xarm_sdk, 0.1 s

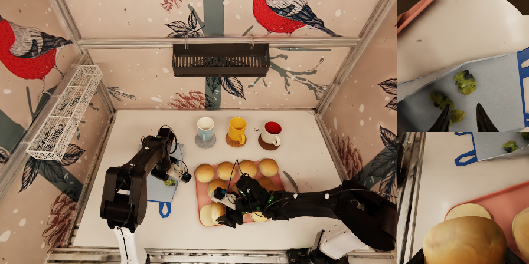R 181 18 61, 8 77 -64, 94 -26 -20, 70. L 356 209 57, 1 0 -100, -84 55 -1, 32. Camera -74 108 897, 61 -5 -79, -10 -99 -1
right.set_servo_cartesian([181.4, 17.5, 61.3, -162.8, -48.1, 61.5])
right.set_gripper_position(639)
left.set_servo_cartesian([356.0, 209.1, 57.3, -179.4, 0.0, -123.3])
left.set_gripper_position(291)

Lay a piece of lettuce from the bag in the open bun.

right.set_servo_cartesian([182.4, 18.2, 63.0, -163.0, -48.3, 61.6])
right.set_gripper_position(623)
left.set_servo_cartesian([355.1, 209.2, 55.2, -179.5, 0.0, -123.3])
left.set_gripper_position(286)
